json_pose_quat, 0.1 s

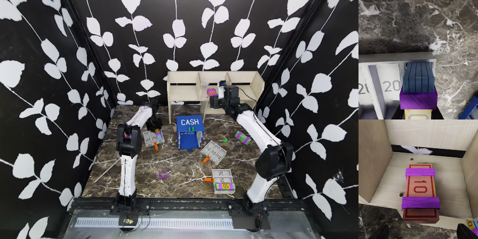R 521 -169 291, 86 14 -49, 16 -99 0, 79. L 444 204 63, 5 -13 -99, 33 -93 13, 26. Camera -134 55 883, 64 0 -77, 1 -100 1
{"right": {"position": [0.521, -0.169, 0.291], "rotation": [0.042, -0.861, -0.071, -0.502], "gripper": 0.079}, "left": {"position": [0.444, 0.204, 0.063], "rotation": [0.066, 0.983, 0.169, 0.013], "gripper": 0.026}}

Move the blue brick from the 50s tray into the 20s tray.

{"right": {"rotation": [0.043, -0.861, -0.070, -0.502], "gripper": 0.080}, "left": {"position": [0.448, 0.200, 0.056], "rotation": [0.009, 0.984, 0.174, 0.042], "gripper": 0.010}}
